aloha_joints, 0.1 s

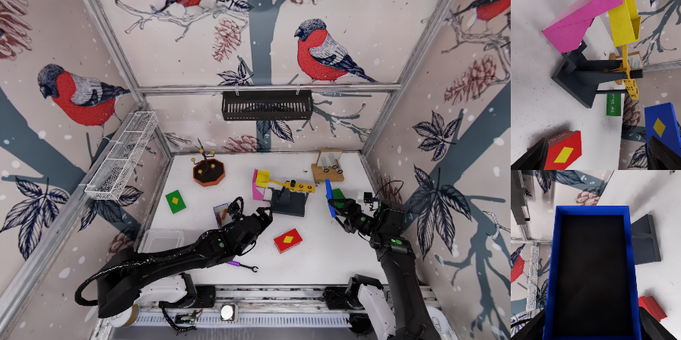R joints -14 44 34 -25 -50 50, 254 -235 219, 70 62 -37, -13 -39 -91, 76. L joints -60 70 38 1 -24 -86, 240 23 180, 75 -47 -46, 20 -50 84, 87. Camera -121 34 899, 64 2 -77, 1 -100 -2
[-1.055, 1.218, 0.657, 0.018, -0.421, -1.498, 0.97, -0.250, 0.764, 0.586, -0.444, -0.873, 0.868, 0.84]

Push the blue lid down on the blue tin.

[-1.061, 1.269, 0.690, 0.287, -0.243, -1.674, 0.97, -0.080, 0.725, 0.511, -0.079, -0.922, 1.341, 0.73]
